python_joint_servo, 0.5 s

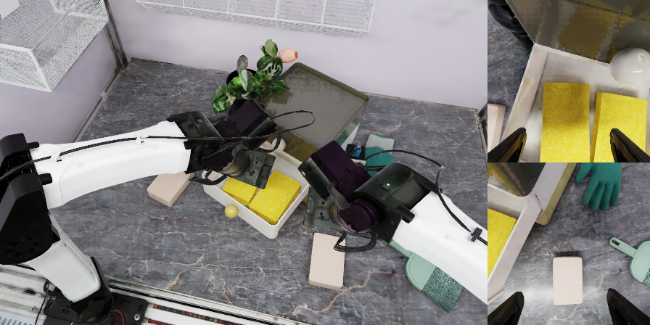R joints 51 76 68 -66 23 47, 224 -137 177, 46 -3 -89, -1 -100 3, 80. L joints -46 91 74 -43 -17 -29, 310 59 159, 54 -13 -83, -22 -98 1, 77. Camera -114 -21 765, 57 12 -81, 21 -98 1
right.servo_j([0.893, 1.318, 1.188, -1.149, 0.399, 0.817])
right.gripper.move(0.080)
left.servo_j([-0.796, 1.582, 1.288, -0.748, -0.302, -0.499])
left.gripper.move(0.077)

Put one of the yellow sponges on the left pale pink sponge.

right.servo_j([0.977, 1.237, 1.116, -1.180, 0.447, 0.946])
left.servo_j([-0.775, 1.629, 1.226, -0.675, -0.267, -0.482])
left.gripper.move(0.078)
